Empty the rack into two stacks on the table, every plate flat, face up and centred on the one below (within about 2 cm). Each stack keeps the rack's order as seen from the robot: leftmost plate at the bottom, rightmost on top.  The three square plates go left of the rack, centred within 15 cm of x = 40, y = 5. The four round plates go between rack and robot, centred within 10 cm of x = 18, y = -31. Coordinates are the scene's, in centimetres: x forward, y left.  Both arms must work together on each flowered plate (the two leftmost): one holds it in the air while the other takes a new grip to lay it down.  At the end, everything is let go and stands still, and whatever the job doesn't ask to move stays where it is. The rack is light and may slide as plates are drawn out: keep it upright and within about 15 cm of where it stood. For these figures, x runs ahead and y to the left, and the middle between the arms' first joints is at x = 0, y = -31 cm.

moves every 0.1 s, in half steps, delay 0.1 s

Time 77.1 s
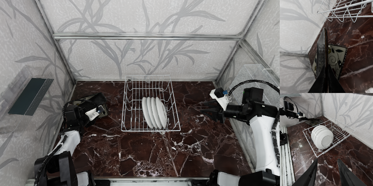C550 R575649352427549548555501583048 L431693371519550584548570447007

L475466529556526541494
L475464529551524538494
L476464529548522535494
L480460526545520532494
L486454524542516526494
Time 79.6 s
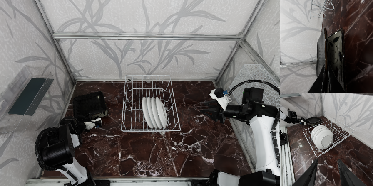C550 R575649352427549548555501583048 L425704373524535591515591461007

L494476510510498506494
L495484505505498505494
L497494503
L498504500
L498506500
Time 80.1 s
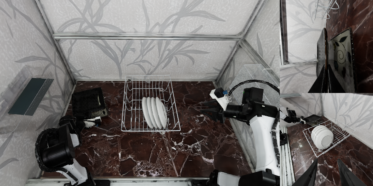C550 R575649352427549548555501583048 L424700375524530592512594467007

L498508499
L498508499
L498516499
L498526499
L498544499
L499562496
L500566494
L502560491
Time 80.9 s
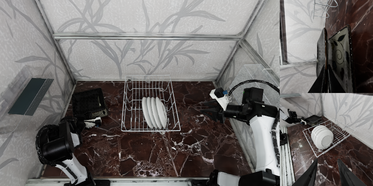C550 R575649352427549548555501583048 L423704376523530593512594467007

L501542489
L503532489
L505524488
L505522486
L506526484495500497520
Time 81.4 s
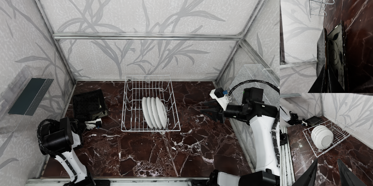C550 R575649352427549548555501583048 L423708377523528593511594468007

L506528482493500496520
L508536482488498493515
L508556475478498487500
L508562475476498486500
L509560477476498486500
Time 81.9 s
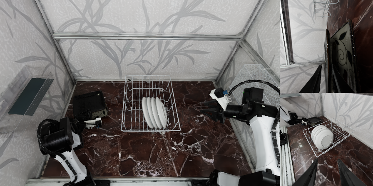C550 R575649352427549548555501583048 L423704377523522595506597476026

L509544473478498487500
L510526468483498490500
L517518452483498490500
L520510441485498489500
L524500442486498487500
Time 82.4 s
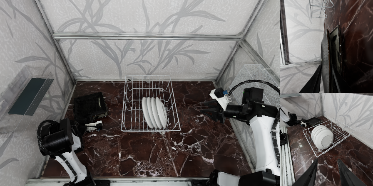C550 R575649352427549548555501583048 L425707372523527594509595471026

L528488449488498487500
L536486470485498475500
L544496485475498461500
L554516492464496447500
L557524498456494441500
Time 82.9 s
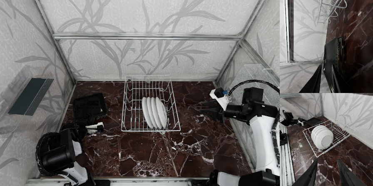C550 R575649352427549548555501583048 L430699367525524594516594471026

L552520501453490440500
L544516503454488442500
L545514499452486442500
L548514494448486443500
L551510491446486444500
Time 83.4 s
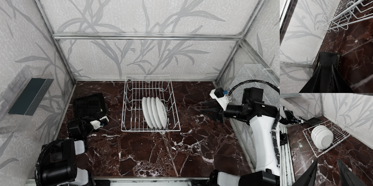C550 R575649352427549548555501583048 L443696368534530589546577456026

L550508487446486444500
L549510481443484447500
L548512477444484450500
L549506475442486451500
L549502475442486453500
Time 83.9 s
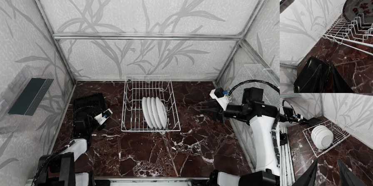C550 R575649352427549548555501583048 L453690368541535584565553446026

L552502476444488452500
L552502478447488454500
L557504481448488451500
L560500485450488451500
L563496488452488450500
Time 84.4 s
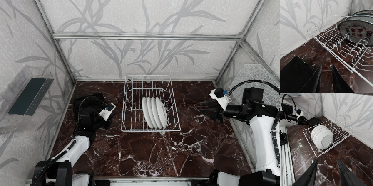C550 R575649352427549548555501583048 L465686366551541576577519439026

L563494490454486450500
L561496488453486452500
L559498489454486456500
L559494489454486456500
L563490488454486456500
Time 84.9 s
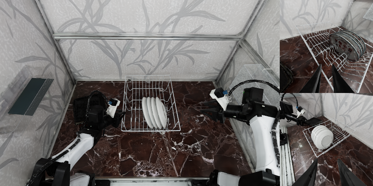C550 R575649352427549548555501583048 L479682364561538569579482441026

L560492485454486458500
L558490485455486460500
L558486485455484460500
L554486486458484463500
L541490490466486472500
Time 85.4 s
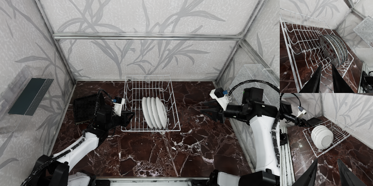C550 R575649352427549548555501583047 L494678359570536562570445453026

L531492492469488477500
L526494495472488480500
L528494495475490484500
L524496496478492487500
L516498498483492492500
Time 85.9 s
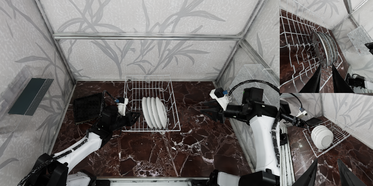C550 R575649352427549548555501583047 L500676357573534559562430464026

L515500500486492493500
L515500500486494493500
L516500500486494493500
L516500500486494495500
L514500498489496497500
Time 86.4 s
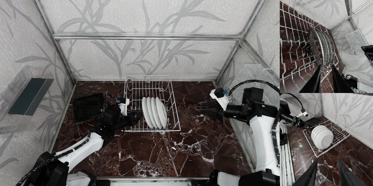C550 R575649352427549548555501583047 L503675356574533558558424470026

L509500502492496500500
L503502503494496501500
L501502504497496503500
L501504504497496505500
L500506502497498505500
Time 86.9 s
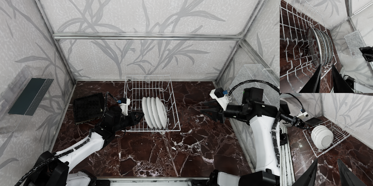C550 R575649352427549548555501583047 L504674356575533558556422472026

L500506502495498505500
L498510500495498505500
L498512499495498505500
L497512497
L500508498
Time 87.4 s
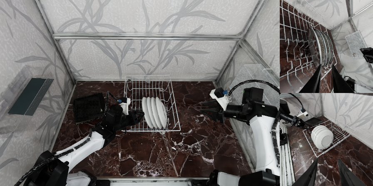C550 R575649352427549548555501583047 L504675356573535559558422474026

hold
hold
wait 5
L501500504501500498500
L502502510501500496500
L504506517502498493500
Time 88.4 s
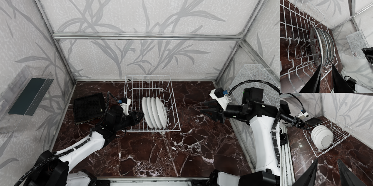C550 R575649352427549548555501583047 L504676356573536558558423475026

L506508525503496489500
L512508532503496487500
L517512535503496487500
L521514534501496489500
L524508535504496491500
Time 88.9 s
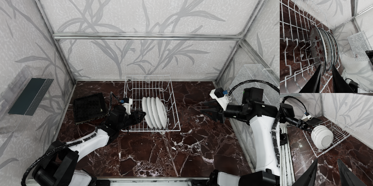C550 R575649352427549548555501583047 L507681361573536558557421477026

L521494532506496492500
L519488524508498492500
L510484516506498492500
L504486509504498493500
L501488506502498493475
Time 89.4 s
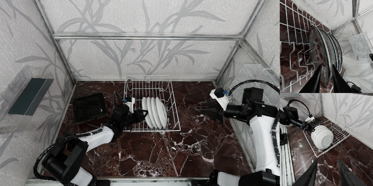C550 R575649352427549548555501583047 L510683365573534559556421476026

L501490504503498495475
L501490504501498496491
L499494504
L499494504
L499494504
L497484503
L496476501
L498458500500498502497
L500442502500498508497
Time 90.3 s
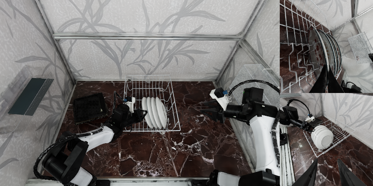C550 R575649352427549548555501583047 L510683365573534559556421476004

L489426505501498504497
L480414503505498497497
L468408502510500483497
L460404504514500474497
L449404503518500464497
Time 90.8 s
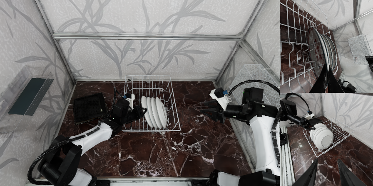C550 R575649352427549548555501583047 L508676366573536558555418482004

L445404496521500460497
L443400488523500467497
L443390486525500477497
L444374482528500497497
L445370477529498515497
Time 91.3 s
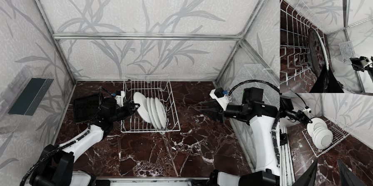C550 R575649352427549548555501583047 L499666366576524561542411483004

L458368474533500531497
L475366467539504539497
L488390462543506545497
L496414460543508547497
L505434455544512549497
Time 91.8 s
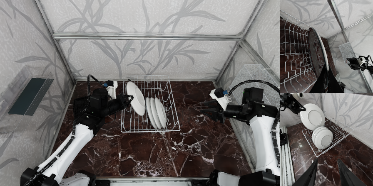C550 R575649352427549548555501583047 L492646363569529567559424472004

L511438454546514550497
L514434451550516549497
L518426448556518548497
L520426443559520545497
L520428443559520545497
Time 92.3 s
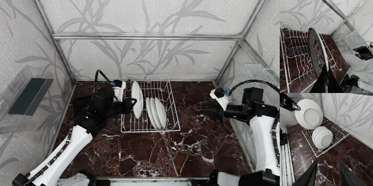C550 R575649352427549548555501583047 L497644355566538565573446457004

L522436441559520543497
L520438443556520539497
L521446439557522537497
L522448434557522537497
L525454429557522535497
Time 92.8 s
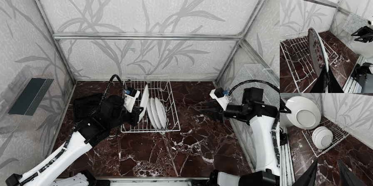C550 R575649352427549548555501583047 L506643341566543561573481434004

L525462428554522534497
L508464452545514523497
L504476458543512522497
L504488453541512524497
L503492456538512521497
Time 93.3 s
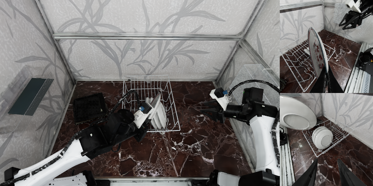C550 R575649352427549548555501583047 L512643328568544559564505423004

L507502447537516522497
L503508450537514522497
L498502461536508518497
L503506454536510518497
L499510457536510518497
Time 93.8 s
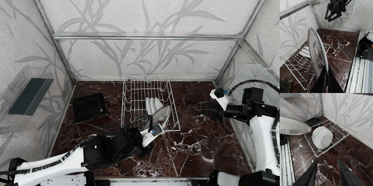C550 R575649352427549548555501583047 L517650314569547555548526416004

L499514455536510518497
L499520455536510518497
L498524459537508517497
L498528461537508517497
L499534465537508515497
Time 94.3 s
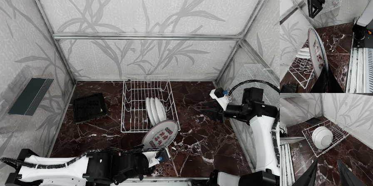C550 R575649352427549548555501583047 L519660299569551552530544416004

L500538469539506515497
L501532479536504513497
L499536482537504515497
L498540486539504515497
L495544487539504515497
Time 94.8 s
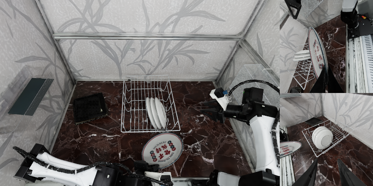C550 R575649352427549548555501583047 L520670290568552551516558420004

L492554494540502519497
L492556500540502519497
L492550508539500517497
L489554515540500519497
L489556521540500521497
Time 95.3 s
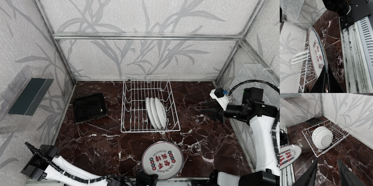C550 R575649352427549548555501583047 L520686284564555554499571429004

L488554526538498521497
L484552533537498522497
L485542537534496520497
L484534541532496519497
L486526541529496515497
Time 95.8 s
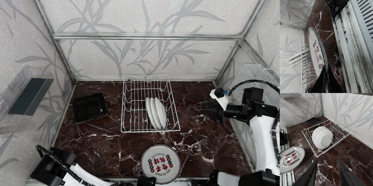C550 R575649352427549548555501583047 L519702285557558558483577439004

L483512539528494511497
L483508539525494510497
L483506537525494508497
L481506540523494509497
L479506538523494510497
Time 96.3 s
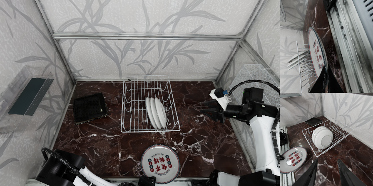C550 R575649352427549548555501583047 L519707287555559559479578442004

L481504538523494510497
L482506536521494509497
L480508536521494511497
L479502532521494509497
L481496530520494507497
